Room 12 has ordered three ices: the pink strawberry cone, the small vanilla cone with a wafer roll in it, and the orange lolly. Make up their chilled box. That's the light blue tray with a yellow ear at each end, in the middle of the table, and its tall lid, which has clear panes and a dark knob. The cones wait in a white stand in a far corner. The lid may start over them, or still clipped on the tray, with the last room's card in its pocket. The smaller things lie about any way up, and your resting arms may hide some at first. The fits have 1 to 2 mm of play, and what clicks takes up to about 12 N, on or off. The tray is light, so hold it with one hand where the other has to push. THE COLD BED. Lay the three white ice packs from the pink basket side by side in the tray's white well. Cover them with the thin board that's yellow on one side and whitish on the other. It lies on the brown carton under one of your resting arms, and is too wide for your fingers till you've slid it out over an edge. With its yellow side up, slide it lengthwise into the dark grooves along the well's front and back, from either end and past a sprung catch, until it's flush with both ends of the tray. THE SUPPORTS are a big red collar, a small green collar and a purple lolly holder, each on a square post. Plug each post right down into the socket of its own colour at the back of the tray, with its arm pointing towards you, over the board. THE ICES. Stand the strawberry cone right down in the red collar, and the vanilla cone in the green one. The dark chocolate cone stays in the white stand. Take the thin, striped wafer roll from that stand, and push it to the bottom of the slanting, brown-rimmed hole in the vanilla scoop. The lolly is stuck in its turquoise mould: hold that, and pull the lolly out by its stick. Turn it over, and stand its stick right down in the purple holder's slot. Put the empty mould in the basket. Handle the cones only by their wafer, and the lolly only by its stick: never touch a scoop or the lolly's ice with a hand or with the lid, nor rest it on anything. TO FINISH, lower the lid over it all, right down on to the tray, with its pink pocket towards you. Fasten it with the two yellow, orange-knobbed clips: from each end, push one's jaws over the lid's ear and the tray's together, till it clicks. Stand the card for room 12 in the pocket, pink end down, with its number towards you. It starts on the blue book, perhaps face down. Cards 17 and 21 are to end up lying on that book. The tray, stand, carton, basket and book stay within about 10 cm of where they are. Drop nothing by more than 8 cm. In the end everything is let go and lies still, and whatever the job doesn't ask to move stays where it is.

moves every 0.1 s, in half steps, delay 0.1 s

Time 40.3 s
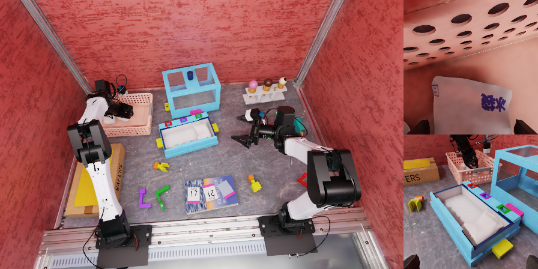C558 R526680370407521530531499595088 L396717419511589543598499478070

L502508504
L502508501499498502495
L502508501499500502495
L500506500499500502490
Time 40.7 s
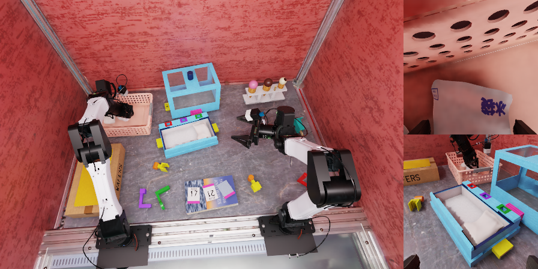C558 R526680370407521530531499595088 L396717419510589544598499479068

L498504499499500502490
L498500499500500500490
L501500498500500500490
L501500498500500500490
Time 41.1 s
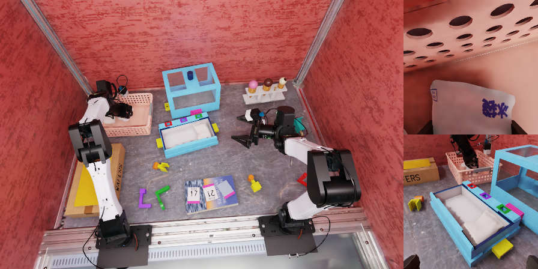C558 R526680370407521530531499595088 L396718419510589544598500479054

L501500498500500500490
L501498498500500500490
L501498498500500500490
L501498498500500500495
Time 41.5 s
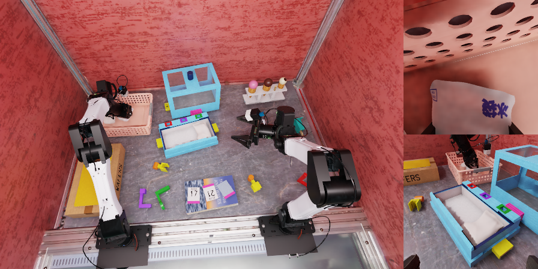C558 R526680370407521530531499595088 L396718419509589544598500479051

L501498498500500500495
L501486498500500500495
L500474497500500500505
L500462497
L500450497
L497420490
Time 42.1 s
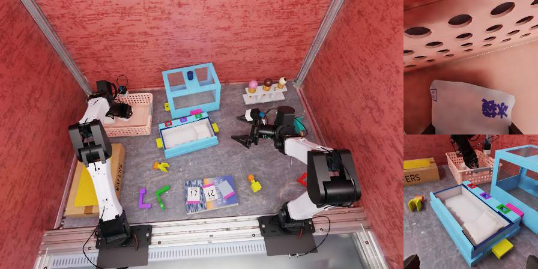C558 R526680370407521530531499595088 L396718419510590543598499480051

L496392486
L513364480503498500500
L532340472504494501500
L568336457503488500500
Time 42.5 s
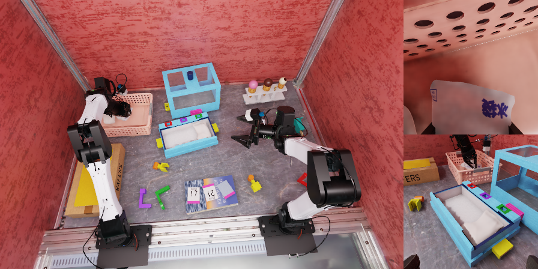C558 R526680370407521530531499595088 L397712416510592539598497480051

L599342446502482501500
L621364435498476499500
L626394426493470499500
L621422422493464499500
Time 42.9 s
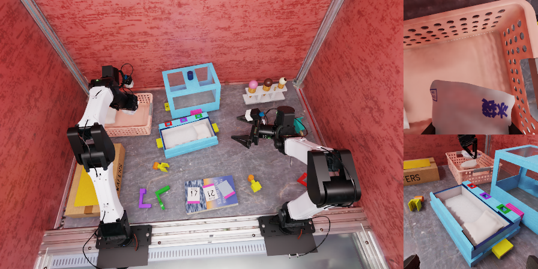C558 R526680370407521530531499595088 L418691407509592538599497486051

L616436422493458502500
L618448423498454503500
L621448428502452504500
L622466434506450505500
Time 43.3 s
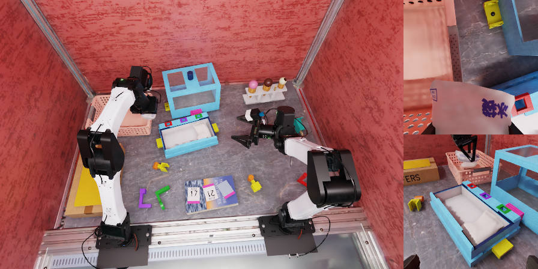C558 R526680370407521530531499595088 L439688397503595532600498498051

L619482441511448506500
L610506452516446505500
L601520463522446505500
L579526484525452504500
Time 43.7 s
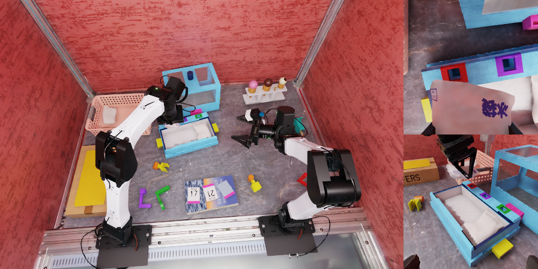C558 R526680370407521530531499595088 L464692385494595532599501515051

L563528504526456503500
L536528516522464502500
L515524520519470502500
L499506517515480504500
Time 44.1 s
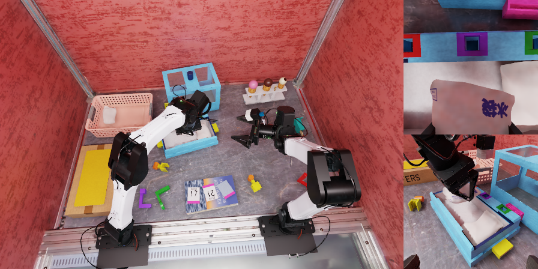C558 R526680370407521530531499595088 L477700381488592537595500531051

L493490518513486503500
L489486517510490503500
L489488514507494503500
L488488511506496505500
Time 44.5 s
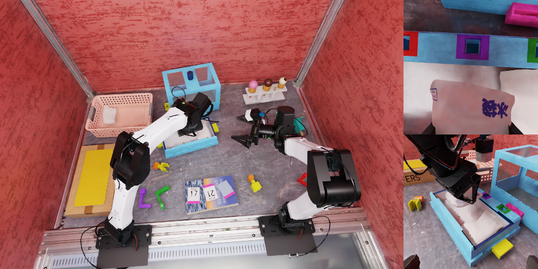C558 R526680370407521530531499595088 L478700383487591540593498536051

L490488510505496507500
L491490508503496505500
L493490505
L496490505
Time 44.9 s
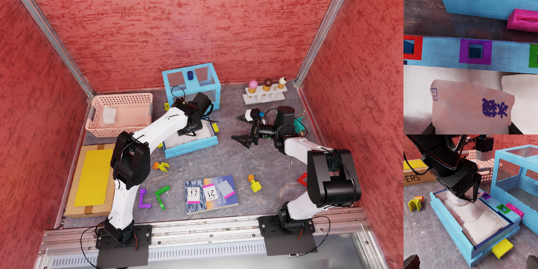C558 R526680370407521530531499595088 L477700384484590541593499537051

L499492502
L500494500
hold
hold
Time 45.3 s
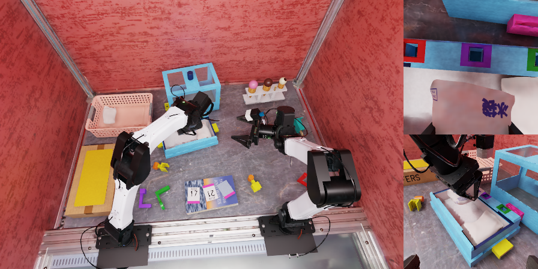C558 R526680370407521530531499595088 L476698384484590541593500537051

hold
hold
hold
L496512505504500498500
L492524507505498497500
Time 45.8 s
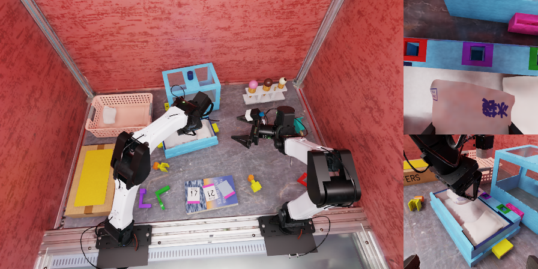C558 R526680370407521530531499595088 L476698384484590541593500537051

L492534507505500497500
L492532507505500497500
L496526512507500495500
L498526512507500495500
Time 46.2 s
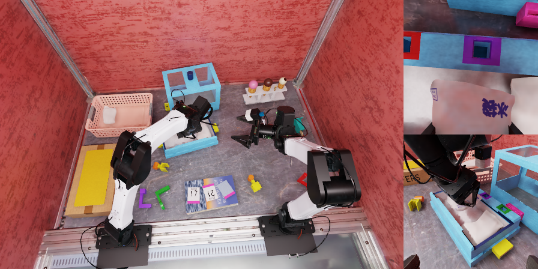C558 R526680370407521530531499595088 L476705384483590541593500538051

L498530509505500497500
L498534506
L496534505
L496532505
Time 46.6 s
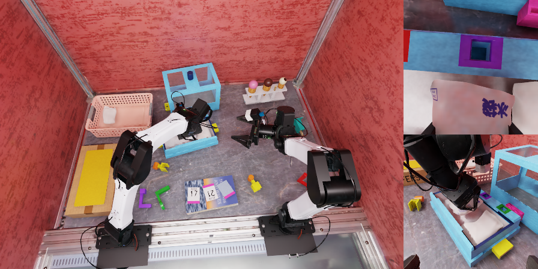C558 R526680370407521530531499595088 L476708384485589543593498538051

L495526503
L495526503
L494528501
L493532499
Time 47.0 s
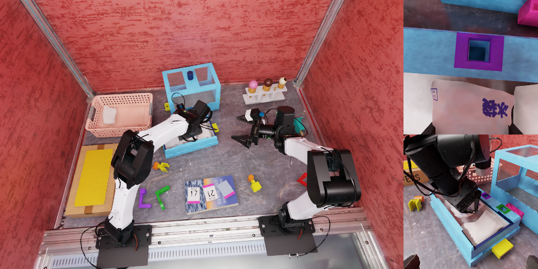C558 R526680370407521530531499595088 L476710385485589544593497538051

L493534499
L493528499
L493520499
L493516499
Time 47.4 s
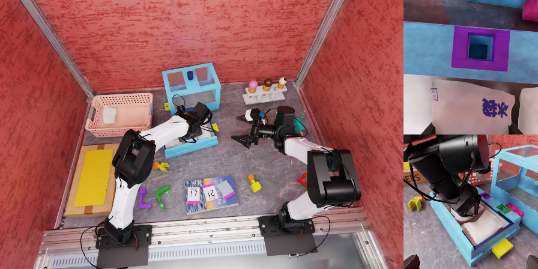C558 R526680370407521530531499595088 L476713385485589544593497538051

L493514499
L493514499
L491514498
L491512498
